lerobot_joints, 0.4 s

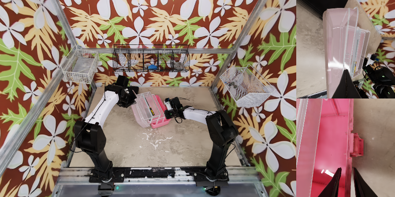R joints 27 110 67 -14 -4 8, 405 -86 53, 45 31 -84, 37 -92 -14, 26. L joints -15 100 94 -57 19 -46, 394 150 218, 31 -42 -85, 36 -78 51, 1. Camera -108 67 878, 63 -1 -78, -1 -100 0
{"right_j1.pos": 26.9, "right_j2.pos": 109.5, "right_j3.pos": 66.7, "right_j4.pos": -14.1, "right_j5.pos": -3.9, "right_j6.pos": 8.0, "right_grip.pos": 27, "left_j1.pos": -14.9, "left_j2.pos": 100.4, "left_j3.pos": 94.5, "left_j4.pos": -57.2, "left_j5.pos": 19.3, "left_j6.pos": -46.3, "left_grip.pos": 1}

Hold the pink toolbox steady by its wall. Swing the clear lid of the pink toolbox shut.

{"right_j1.pos": 21.5, "right_j2.pos": 100.9, "right_j3.pos": 61.9, "right_j4.pos": -13.1, "right_j5.pos": -12.5, "right_j6.pos": -4.2, "right_grip.pos": 37, "left_j1.pos": -17.7, "left_j2.pos": 103.1, "left_j3.pos": 98.1, "left_j4.pos": -57.3, "left_j5.pos": 18.1, "left_j6.pos": -47.2, "left_grip.pos": 2}
